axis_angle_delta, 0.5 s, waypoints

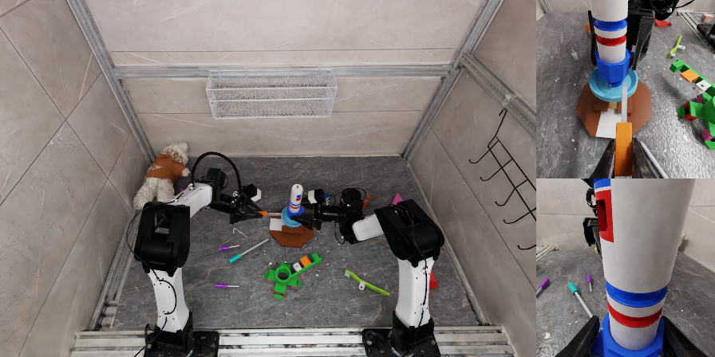R 380 -33 123, 16 98 -7, 99 -16 2, 55. L 370 95 123, -4 -89 -46, -100 3 3, 14. Camera -122 67 897, 64 -1 -77, -1 -100 0

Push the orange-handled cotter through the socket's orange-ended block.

right position: -0.1 0.0 0.0; rotation: 0.00 -0.02 -1.00 8.5; gripper: 3.6
left position: 0.2 1.3 0.0; rotation: 0.22 -0.91 0.35 0.2; gripper: 0.0
